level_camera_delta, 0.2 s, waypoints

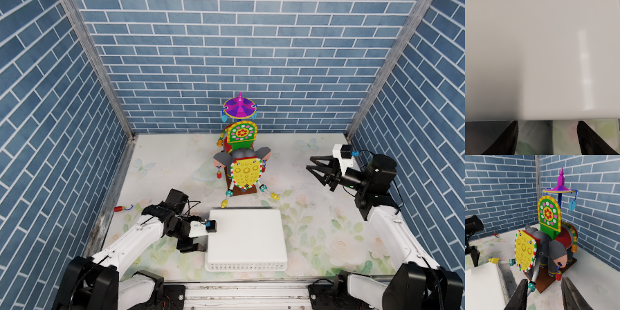R 265 581 450, -87 5 50, 50 0 87, 34. L -91 813 287, 59 81 -1, -1 0 -100, 62. Camera 882, 1 77 64, 100 -1 0

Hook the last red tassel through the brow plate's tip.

R500500500500500500501 L519502511502494501501
